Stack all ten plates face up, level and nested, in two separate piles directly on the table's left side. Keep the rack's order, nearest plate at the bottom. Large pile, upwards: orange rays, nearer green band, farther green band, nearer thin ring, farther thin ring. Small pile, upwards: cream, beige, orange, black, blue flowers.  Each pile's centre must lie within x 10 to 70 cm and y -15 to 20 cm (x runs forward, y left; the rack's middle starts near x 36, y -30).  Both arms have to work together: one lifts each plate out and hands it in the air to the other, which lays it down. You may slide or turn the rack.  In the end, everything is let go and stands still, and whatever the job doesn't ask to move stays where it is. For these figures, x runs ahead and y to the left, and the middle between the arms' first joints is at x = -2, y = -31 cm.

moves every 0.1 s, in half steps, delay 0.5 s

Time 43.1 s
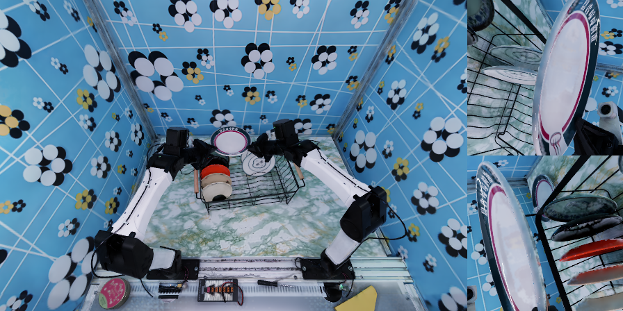C551 R511655384428553545544585472004 L479651377561553560539415536036

L499524508495496502464
L499526508495498502464
L501522509497498501486
R498504495 L503516508
R498504495 L502514505
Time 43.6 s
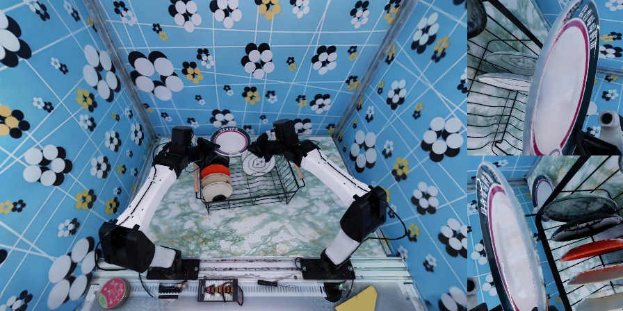C551 R511655384428553545544585472004 L481651380560552561538414535036

R497504492 L503512503
R495502491497496501534 L501508503
R494500493498496504534 L500506500
R496502494499498502524
R504504500 L499486497
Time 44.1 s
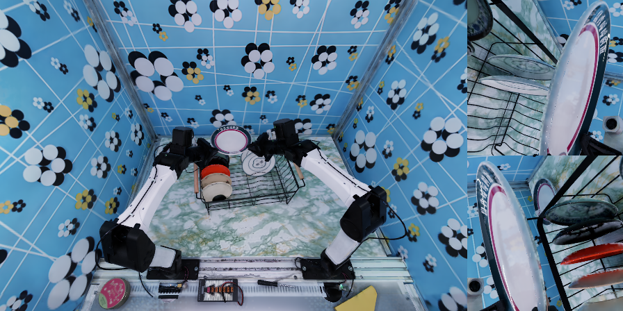C551 R512655385429553546544585472004 L480654380559552561537415537004

R504504500 L499484497
R504504500 L499484497
R513496495 L499486497
R523490488 L499486497
R544478478502498496500 L487486501503496499497
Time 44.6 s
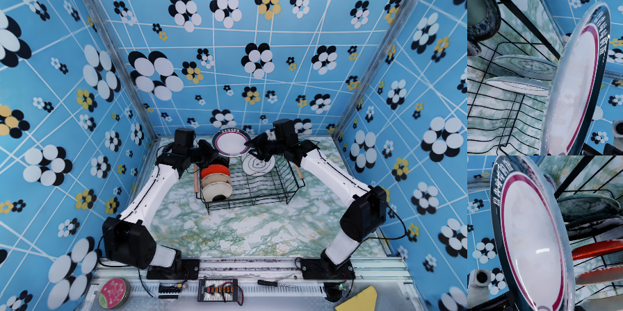C551 R511655384427552545544585473037 L481657381559555560539416538004

R565466471506496492500 L477486503503492497497
R569476477516482478500 L442490512503482497497
R567504490524472465500 L415490520504472495497
R556534502530460450500 L376490530507460494497
R547552507536452441500 L359488535509454493497
